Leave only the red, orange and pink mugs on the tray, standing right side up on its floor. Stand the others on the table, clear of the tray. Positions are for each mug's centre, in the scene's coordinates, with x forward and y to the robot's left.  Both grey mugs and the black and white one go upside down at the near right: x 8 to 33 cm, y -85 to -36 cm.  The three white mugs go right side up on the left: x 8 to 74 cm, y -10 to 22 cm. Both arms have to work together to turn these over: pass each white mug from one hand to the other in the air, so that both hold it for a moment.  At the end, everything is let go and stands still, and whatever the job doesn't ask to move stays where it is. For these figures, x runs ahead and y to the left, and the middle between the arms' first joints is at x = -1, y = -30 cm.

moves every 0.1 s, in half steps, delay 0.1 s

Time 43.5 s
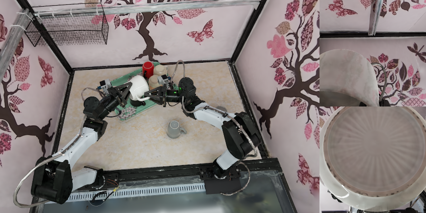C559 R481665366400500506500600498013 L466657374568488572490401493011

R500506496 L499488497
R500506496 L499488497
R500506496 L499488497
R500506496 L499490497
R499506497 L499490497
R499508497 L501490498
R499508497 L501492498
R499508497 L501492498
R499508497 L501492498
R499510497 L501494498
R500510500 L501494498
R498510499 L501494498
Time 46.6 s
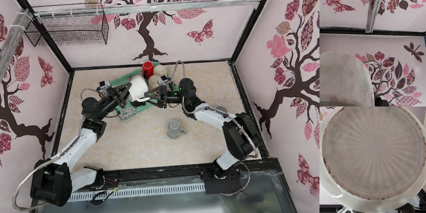C559 R484667365400503503503600502044 L462655370568487572487401494009

R527528518525504478500 L437548475481500529491
R508518516533502477500 L449582481467506536491
R495502522544500477500 L451614488456510542491
R494490526544500484500 L459616489456510538491
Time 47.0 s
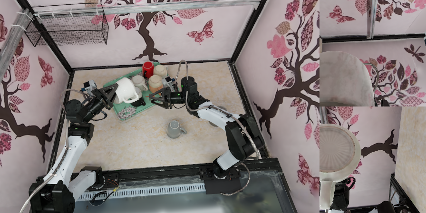C559 R487675366402518504518598508044 L450652367567495574499400495009

R489500530545502482500 L451616482455508540491
R488512534544502477500 L453616474452512541491
R489506532541504480500 L462602471457514534491
R484502532543502479506 L455610468456514533491
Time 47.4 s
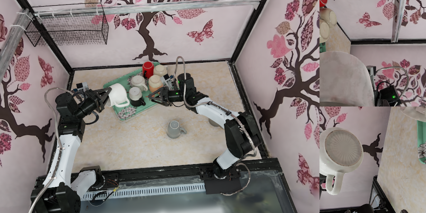C559 R485681370405529507530592523045 L439659367562517577518402507009

R482504532549502477506 L453624463450516536491
R482498532543502481500 L462618462452516527491
R482502533545502480509 L460616457452516527491
R483504536547504476509 L459616448449518528491
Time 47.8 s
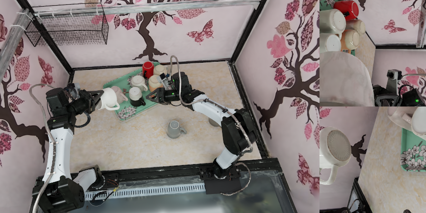C559 R483686373409540510541584536056 L430667366556538574535409520009

R483496534543504481505 L466602451454516522491
R482496538545502480508 L460604446451514523491
R482498542546502478508 L461606438449516522491
R483492541542502483505 L469594444452514517491
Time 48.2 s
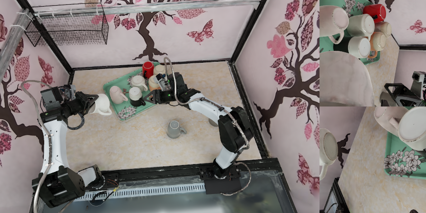C559 R481690375414548515549574546065 L421673365548554569549418530009

R481494540545504480509 L464596441451514518491
R481498540546504478509 L464598435448514520491
R481488540542504483505 L474588437452514512491
R480490543545502482508 L469592435449512513491
